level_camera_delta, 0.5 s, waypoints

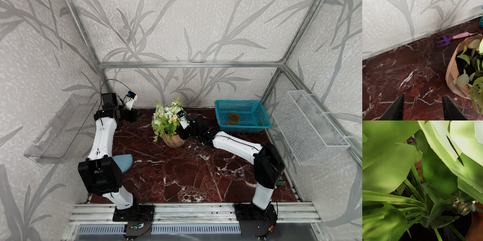R -17 678 519, -60 52 61, 71 0 70, 48. L -255 607 573, 35 62 70, 90 -1 -44, 46. Camera 882, -1 76 64, 100 1 0

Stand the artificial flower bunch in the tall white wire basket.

R489513515499501498499 L500500500
